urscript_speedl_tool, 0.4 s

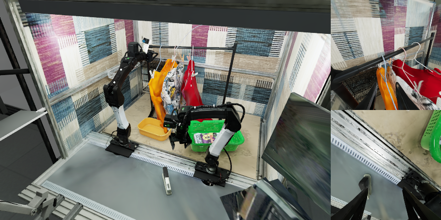R 79 824 899, -6 100 7, 98 4 22, 69. L -75 424 1409, 72 2 69, 68 12 -72, 35. Camera 969, 0 53 85, 100 0 0

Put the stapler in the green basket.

speedl(in_tool([-0.100, -0.066, 0.020, -0.08, 0.07, -0.04]), a=5) # right
rq_move(62) # right
speedl(in_tool([0.000, 0.000, 0.000, 0.00, 0.00, 0.00]), a=5) # left
rq_move(155) # left
